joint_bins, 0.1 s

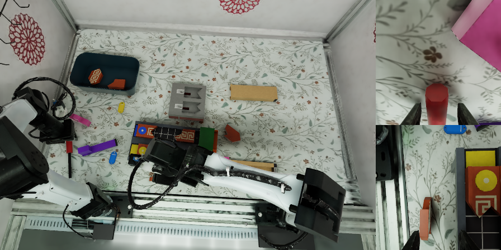R joints 70 107 78 -37 -10 -11, 118 121 96, 0 45 -89, 100 -8 -4, 46. L joints 36 104 59 -50 -3 20, 223 474 19, -8 -2 -100, 25 -97 0, 41. Camera 25 37 800, 34 0 -94, 5 -100 2

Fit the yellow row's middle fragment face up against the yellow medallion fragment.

131 126 122 133 130 131 123 128 128 128 128 128 128 116
